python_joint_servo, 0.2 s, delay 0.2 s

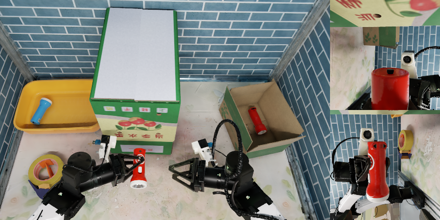R joints 24 61 31 12 -53 75, 220 -58 238, 20 96 -19, -2 -19 -98, 72. L joints -29 65 32 17 37 -78, 255 49 232, 39 -89 -22, 5 -22 97, 34. Camera -5 5 963, 52 -5 -85, -2 -100 4
right.servo_j([0.419, 1.064, 0.541, 0.217, -0.918, 1.308])
right.gripper.move(0.072)
left.servo_j([-0.501, 1.127, 0.559, 0.300, 0.638, -1.367])
left.gripper.move(0.034)

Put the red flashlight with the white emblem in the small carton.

right.servo_j([0.586, 1.089, 0.467, 0.567, -0.851, 1.544])
right.gripper.move(0.073)
left.servo_j([-0.552, 1.228, 0.549, 0.599, 0.623, -1.505])
left.gripper.move(0.014)
